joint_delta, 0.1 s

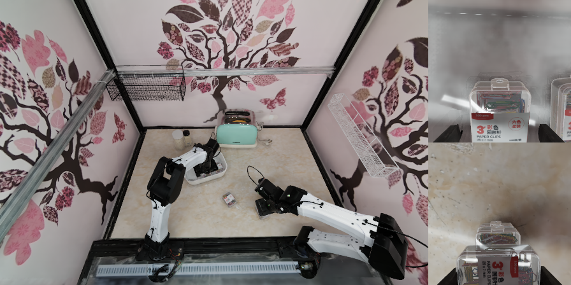R joints 48 63 39 -52 10 32, 160 -169 82, 29 6 -96, 25 -97 2, 68. L joints -29 119 87 -51 -5 -50, 371 112 38, 16 3 -99, 35 -94 3, 70. Camera -128 62 886, 65 0 -76, -2 -100 -1

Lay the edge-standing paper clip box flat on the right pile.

R495505495503487494490 L503515495513507502501
